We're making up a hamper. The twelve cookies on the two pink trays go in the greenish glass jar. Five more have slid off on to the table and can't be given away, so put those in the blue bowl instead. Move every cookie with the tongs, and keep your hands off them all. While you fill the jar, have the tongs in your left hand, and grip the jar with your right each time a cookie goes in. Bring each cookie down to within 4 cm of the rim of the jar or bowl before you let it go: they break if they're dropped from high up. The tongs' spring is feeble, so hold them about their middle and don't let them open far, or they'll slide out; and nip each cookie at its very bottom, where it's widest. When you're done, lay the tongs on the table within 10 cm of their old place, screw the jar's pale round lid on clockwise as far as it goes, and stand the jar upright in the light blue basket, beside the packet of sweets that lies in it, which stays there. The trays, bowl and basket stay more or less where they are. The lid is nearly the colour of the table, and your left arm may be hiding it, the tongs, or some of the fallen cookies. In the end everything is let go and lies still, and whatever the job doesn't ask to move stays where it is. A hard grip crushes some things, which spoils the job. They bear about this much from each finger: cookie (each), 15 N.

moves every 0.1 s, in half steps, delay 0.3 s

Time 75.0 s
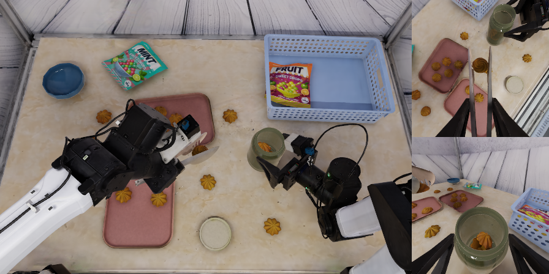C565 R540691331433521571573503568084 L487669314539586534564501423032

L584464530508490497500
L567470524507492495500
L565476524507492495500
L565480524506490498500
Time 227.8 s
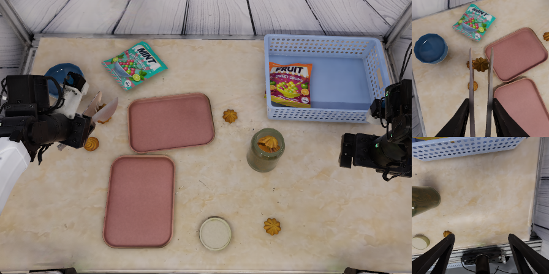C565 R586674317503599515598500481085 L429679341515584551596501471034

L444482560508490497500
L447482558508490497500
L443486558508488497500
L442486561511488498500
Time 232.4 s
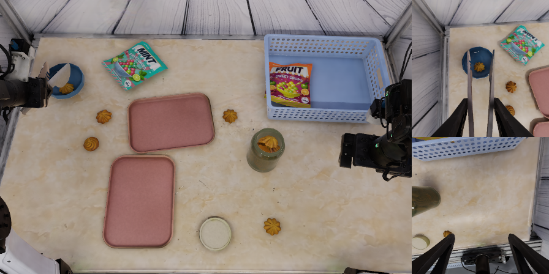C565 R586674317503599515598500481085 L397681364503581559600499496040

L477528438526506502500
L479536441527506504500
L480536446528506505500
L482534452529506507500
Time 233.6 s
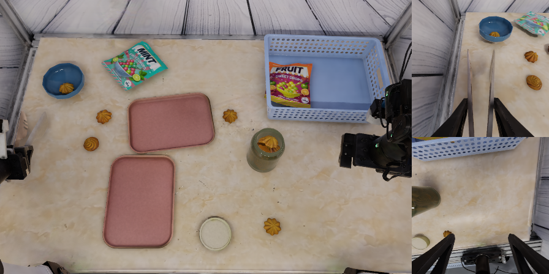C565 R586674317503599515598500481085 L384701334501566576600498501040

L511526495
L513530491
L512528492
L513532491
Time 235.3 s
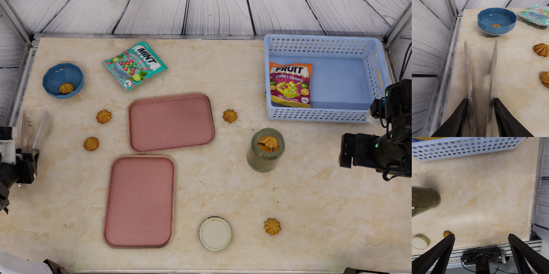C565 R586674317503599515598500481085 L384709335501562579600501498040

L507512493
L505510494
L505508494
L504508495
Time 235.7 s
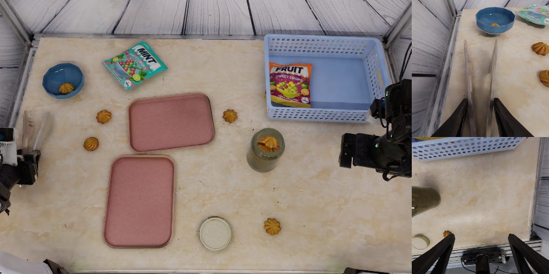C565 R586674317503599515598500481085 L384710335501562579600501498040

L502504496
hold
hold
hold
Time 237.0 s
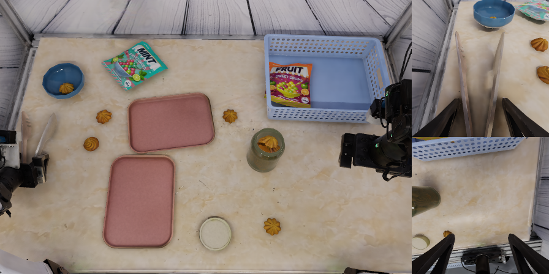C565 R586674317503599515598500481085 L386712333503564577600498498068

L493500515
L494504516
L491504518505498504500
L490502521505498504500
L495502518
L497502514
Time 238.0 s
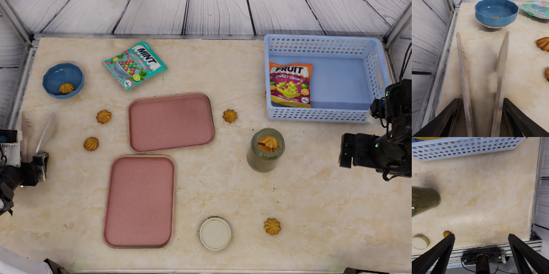C565 R586674317503599515598500481085 L385714335502563578600500498068

L501500504
hold
hold
hold
L501502504
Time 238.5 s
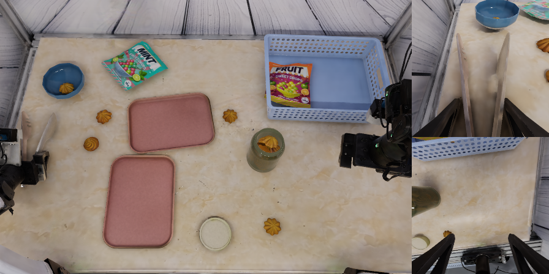C565 R586674317503599515598500481085 L385714336502563578600500498068

L502504511499502498500
L503504515500504500500
L506506515500506500500
L506506508
L504506502
L505506497
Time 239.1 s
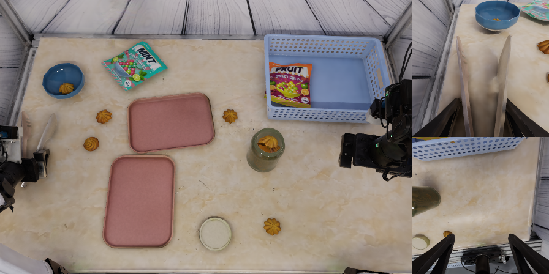C565 R586674317503599515598500481085 L385714338502563578600500498068

L505506497
L504506495497502499495
L505506497497502499495
L504506495497502499493
L502506496497502499493
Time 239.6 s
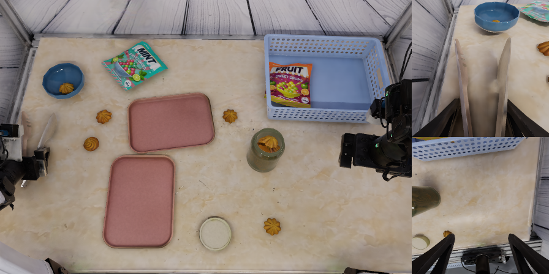C565 R586674317503599515598500481085 L385714339503562578600500497067

L502506496497502499493
L502506496497500499493
L499506496497500499493
L499506496497498499493
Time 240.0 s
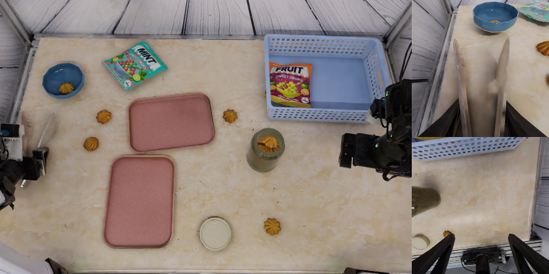C565 R586674317503599515598500481085 L385714339503562578600500496057

L499506496497498499493
L499504496497498499493
L499504496497498499494
L499504496
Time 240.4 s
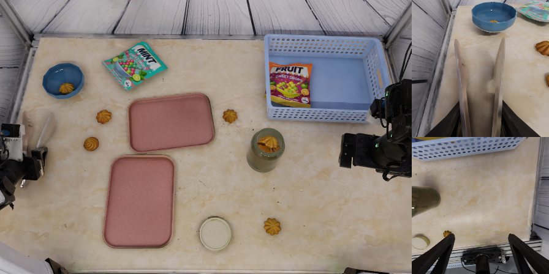C565 R586674317503599515598500481085 L386714339504562578600500495048

L499504496
L499504496
L499504496
L499490496
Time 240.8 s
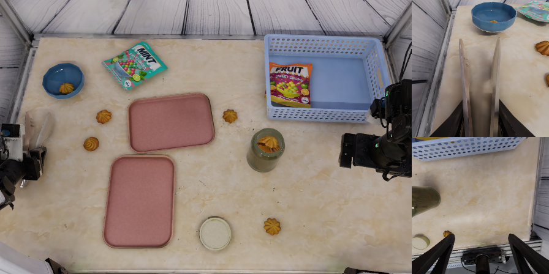C565 R586674317503599515598500481085 L386714339504562578600500495041

L499476496
L501458497
L502444499
L500436507506502501500
L498428518511504502500
L494430526518504505500
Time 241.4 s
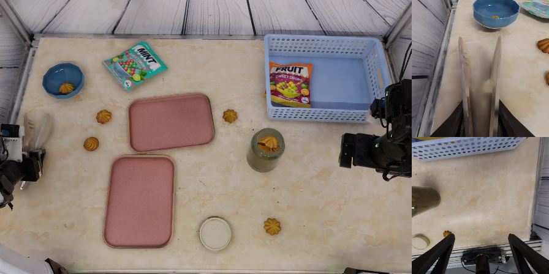C565 R586674317503599515598500481085 L386714337503566575600499497041

L491432533522506507500
L489436534524506507500
L489436537524506507500
L487434538526506509500
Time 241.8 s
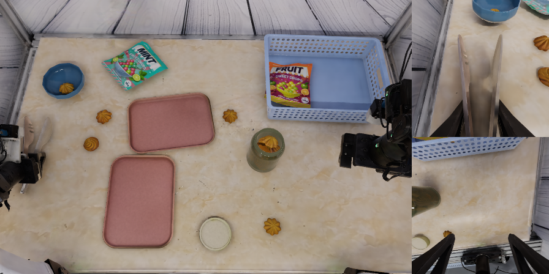C565 R586674317503599515598500481085 L387712334504571570600495499041

L488434540526506509500
L490440536526506509500
L493454529521506505500
L498474518514504503500
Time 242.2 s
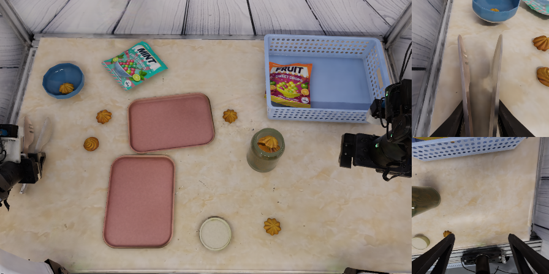C565 R586674317503599515598500481085 L387711334504571571600496499041

L500488510506502501500
L502496503
hold
hold
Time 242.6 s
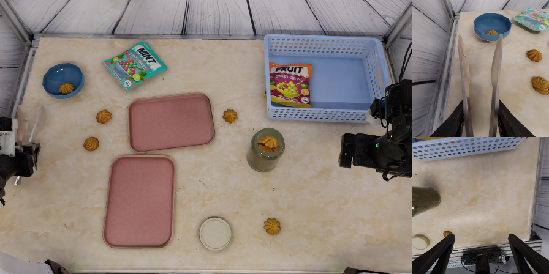C565 R586674317503599515598500481085 L385705338504564577600499496041

L502480499
L503456498
L533442485484496501500
L565444470468494500500
L586472456453490498500
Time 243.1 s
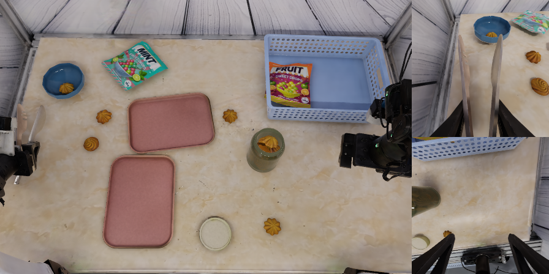C565 R586674317503599515598500481085 L385703339503563578600500496041

L584504442442484496500
L555534438443482495500
L550544435440478497500
L554538434440478500500
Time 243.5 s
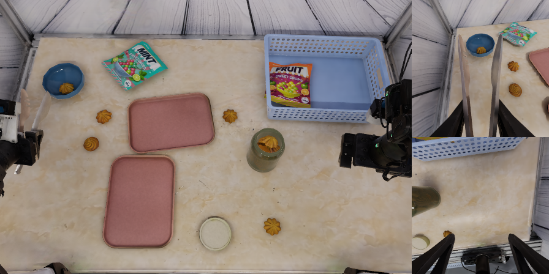C565 R586674317503599515598500481085 L396688339503566575600503493041

L543526446450480505500
L547520448453482506500
L539524447453480506500
L533526449453480506500
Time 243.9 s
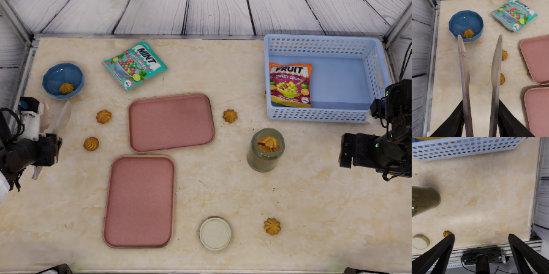C565 R586674317503599515598500481085 L408690334503581559600499496041

L532532454457482505500
L520542455458482507500
L514546457461484507500
L509540460467488508500
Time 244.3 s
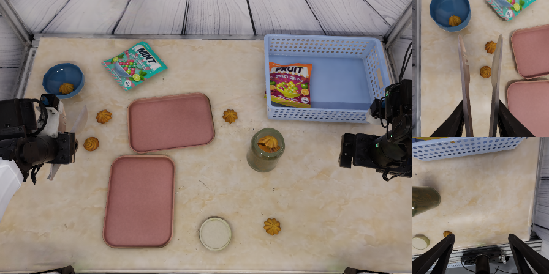C565 R586674317503599515598500481085 L418688331502589546600499499041

L503532466472490509500
L495526472477490509500
L493530476480492509500
L490534478480492509500
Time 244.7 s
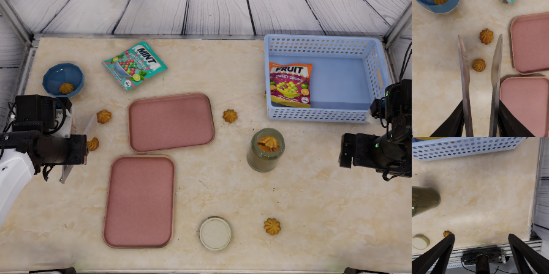C565 R586674317503599515598500481085 L423691328501593536600498503041

L491538477480494509500
L493540476480496509500
L491534477482496510500
L490528478485496510500
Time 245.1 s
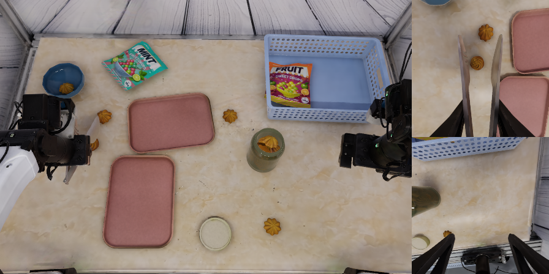C565 R586674317503599515598500481085 L425693328500594533600498505041

L487526477485496510500
L485526479485496510500
L485526479485498510500
L485526479485498510500
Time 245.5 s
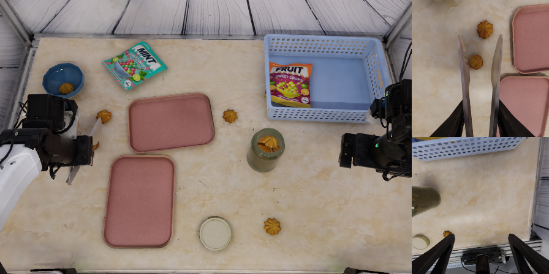C565 R586674317503599515598500481085 L426694327501595531600498506041

L488524479487498509500
L491518480489498505500
L494512485492500503500
L498510487494500502500
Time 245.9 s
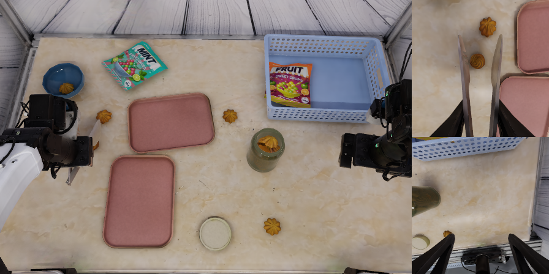C565 R586674317503599515598500481085 L425695327498596529600500507041

L499508491
L500504493
hold
hold
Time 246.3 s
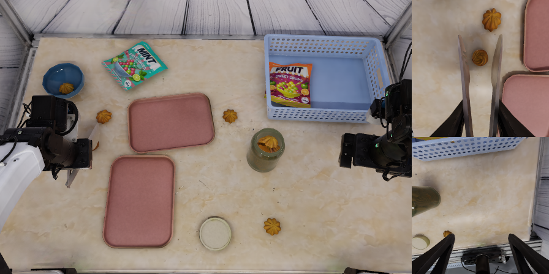C565 R586674317503599515598500481085 L424697325496597526600502507041

hold
hold
hold
L500508507501500497500
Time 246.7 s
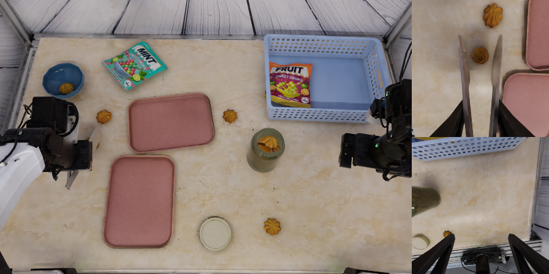C565 R586674317503599515598500481085 L424697324496597524600503507041

L499516513
L497516514
L499518513
L501514512
L500516510505500497500
L500512510
L498512511
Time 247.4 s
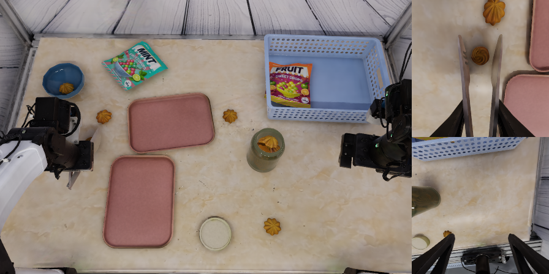C565 R586674317503599515598500481086 L424700325496597523600503507041

L499512513
L499514513
L500510510
L500504510
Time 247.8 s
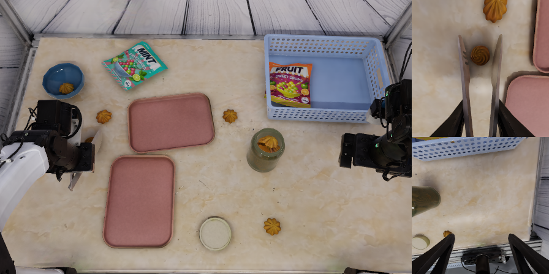C565 R586674317503599515598500481086 L424702325496597523600503507041

L500500510
L500500510
L498500508
L499500506
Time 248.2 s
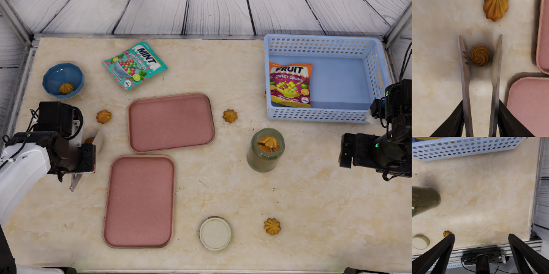C565 R586674317503599515598500481086 L424704325496597523600503507041

L498500504
hold
hold
hold
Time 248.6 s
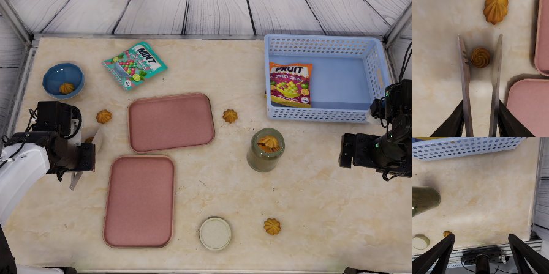C565 R586674317503599515598500481086 L423704326496597525600502507041

hold
L500504500
L500506500
L500506500
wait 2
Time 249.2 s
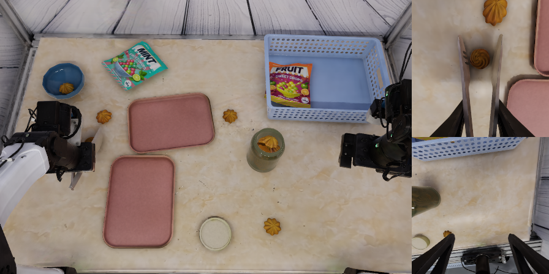C565 R586674317503599515598500481086 L423704326497597525600501507041

hold
L500500500500500500495
L500500500500500500495
L500500500500500500494
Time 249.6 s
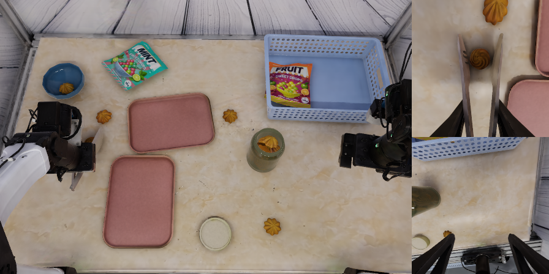C565 R586674317503599515598500481086 L423704326497597525600501507041

L499500498500500500494
L500500500500500500494
L499500498500500500495
L499500498500500500495
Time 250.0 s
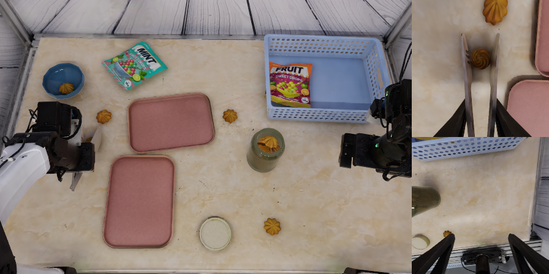C565 R586674317503599515598500481086 L423704326497597525600501507036

L501500497500500500507
hold
hold
hold
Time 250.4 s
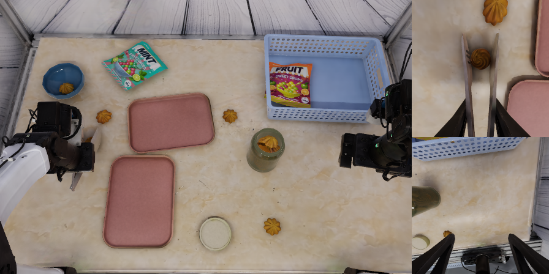C565 R586674317503599515598500481086 L423704326497597525600501507035

L501478497
L501456497
L487428523503500501500
L475402556510502500500
L464404585517502500500
L462430586517504500500
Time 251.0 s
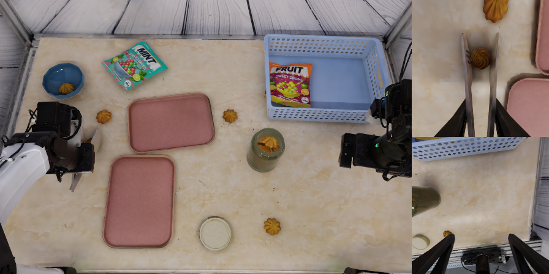C565 R586674317503599515598500481086 L423703325497597523600501507035

L468462573510506500500
L469476572507508500500
L467470583512508499500
L466464591517506500500
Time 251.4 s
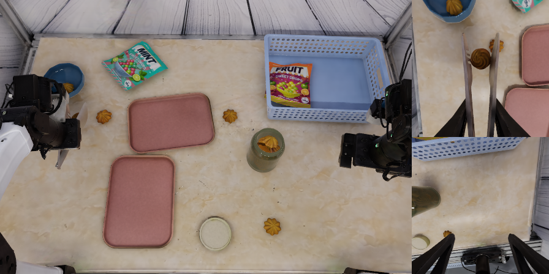C565 R586674317503599515598500481086 L417691337496595532600501508035

L464466592519506499500
L465470594519506499500
L466474599522506500500
L465478601522506500500
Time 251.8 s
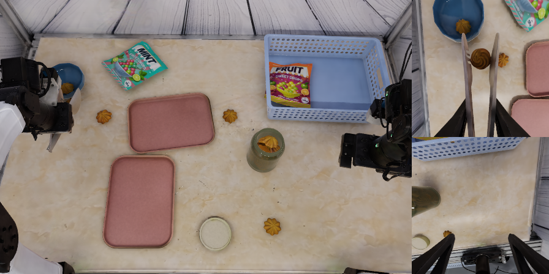C565 R586674317503599515598500481086 L411689348497594534600501506035

L463482602523506501500
L465482601523506501500
L475480577520506501500
L480486567520506501500
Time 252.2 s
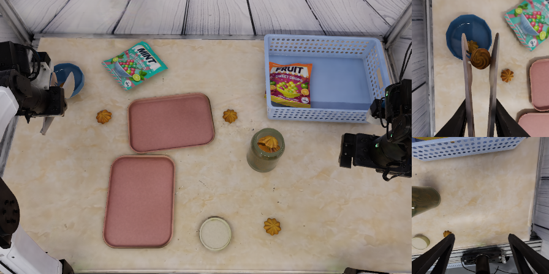C565 R586674317503599515598500481086 L405689360498592539600500505035

L486490561517506500500
L484492562517504500500
L483492560517504500500
L486488553517504500500
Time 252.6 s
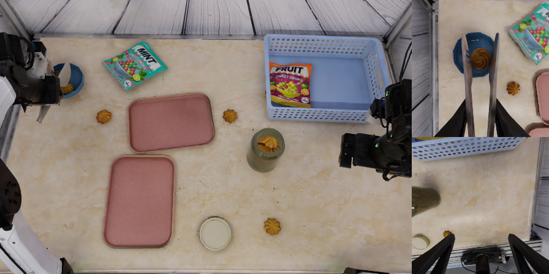C565 R586674317503599515598500481086 L401691368499590543600500504035

L488484550517502500500
L492484544516502501500
L494488541516502501500
L494492538516502501500
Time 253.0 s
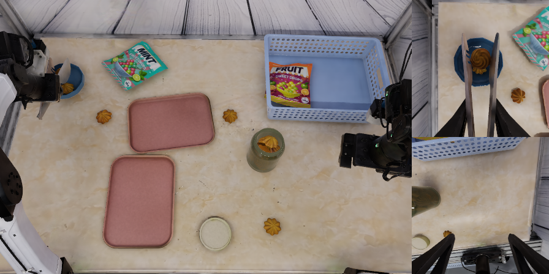C565 R586674317503599515598500481086 L399693372499590544600499503035

L493494536514502503500
L495494532513502501500
L496496527510502500500
L497494524510502500500
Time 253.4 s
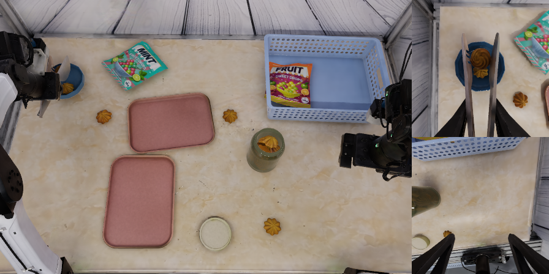C565 R586674317503599515598500481086 L399694374499589546600499503035

L497492521508502502500
L497492521507502500500
L499494520507502500500
L498492518507502500500
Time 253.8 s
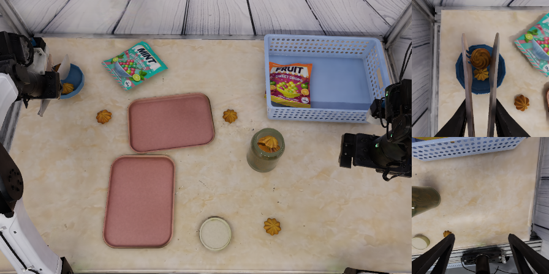C565 R586674317503599515598500481086 L398695376499588548600500503035

L497488517507502500500
L497484514507500500500
L498488511
L499492506
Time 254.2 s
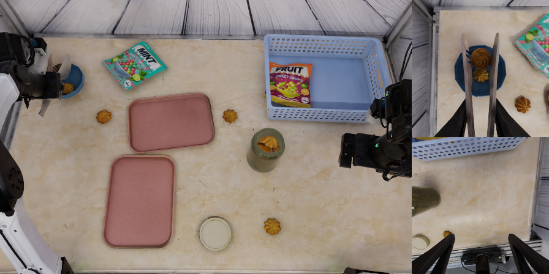C565 R586674317503599515598500481086 L398696377500588548600499502035

hold
hold
hold
hold
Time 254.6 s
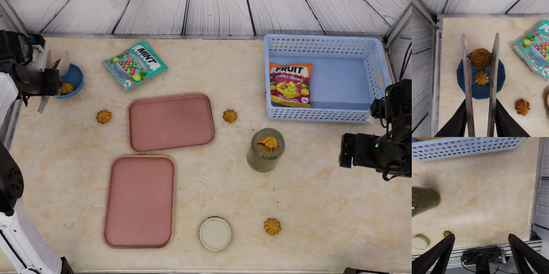C565 R586674317503599515598500481086 L398694378500586551600500502035

L501500497498500501514
L501500497498500501505
hold
L501502497498500501495
hold
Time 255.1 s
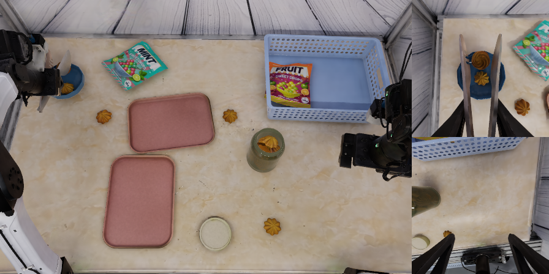C565 R586674317503599515598500481086 L398694378500586551600500502042

hold
hold
L504478495
L505452494
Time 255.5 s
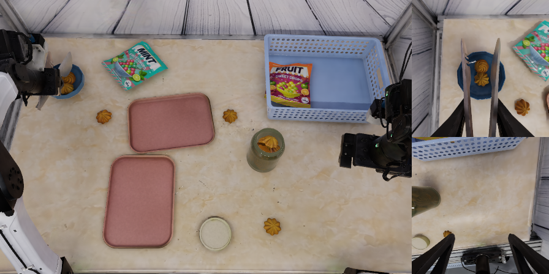C565 R586674317503599515598500481086 L398694378499586551600500502040

L525444473493500500500
L543448453488500501500
L559454431484500501500
L553460442488500501500
L555478436488498501500
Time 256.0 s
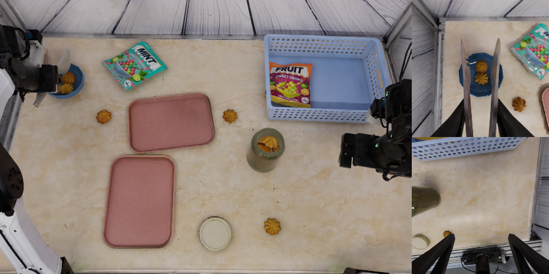C565 R586674317503599515598500481086 L398690378500586550600499502040

L554498429484496501500
L559512416479496502500
L550504435484498501500
L551502436487498502500
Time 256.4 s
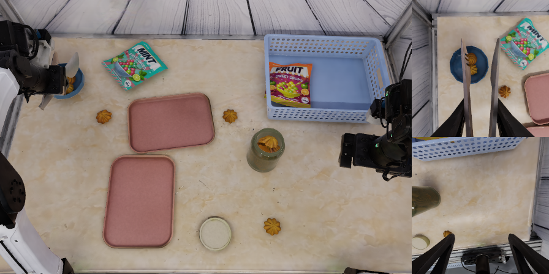C565 R586674317503599515598500481086 L407685371500589545600499500040

L550506435488496503500
L555516424485496503500
L546510437487496502500
L536514446489496502500
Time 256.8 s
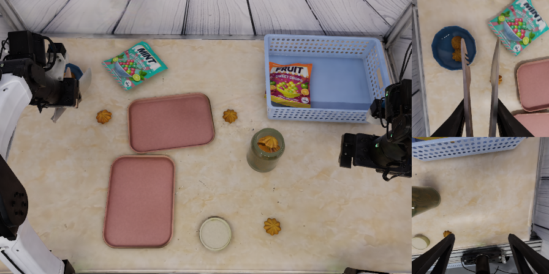C565 R586674317503599515598500481086 L415688362501593537600499500040

L526516453492494503500
L525520451492496503500
L525514461495498503500
L521506471498498504500
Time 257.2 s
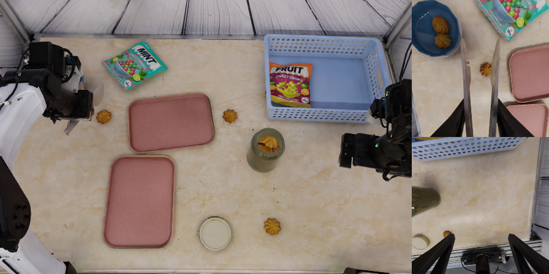C565 R586674317503599515598500481086 L423691354501595530600499500040

L516502477
L511502480
L508504483
L506506484499498503500
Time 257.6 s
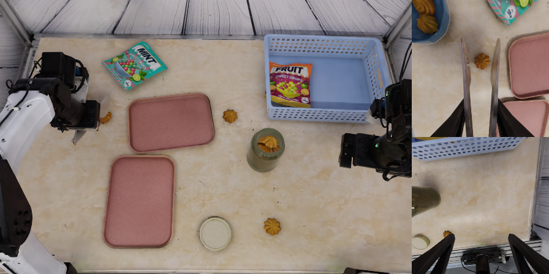C565 R586674317503599515598500481086 L427695349501597526600499500040

L506508484
L506510484
L505508482
L503504486
